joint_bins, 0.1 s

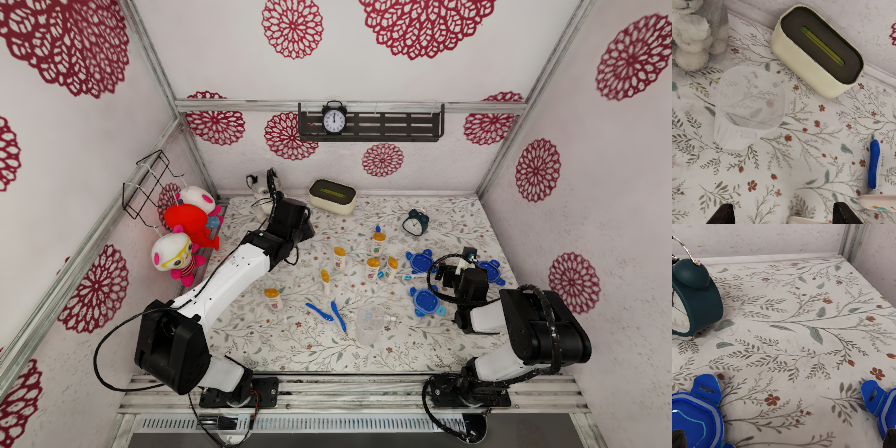R joints -4 91 13 55 10 1, 355 -349 93, 92 -21 -33, -20 -98 4, 93. L joints -27 84 67 -24 -15 -40, 397 158 237, 78 -9 -62, 19 -91 36, 49. Camera -130 53 879, 64 0 -77, 0 -100 0

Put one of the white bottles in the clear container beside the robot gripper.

128 128 128 128 128 128 255 112 138 140 100 121 106 132
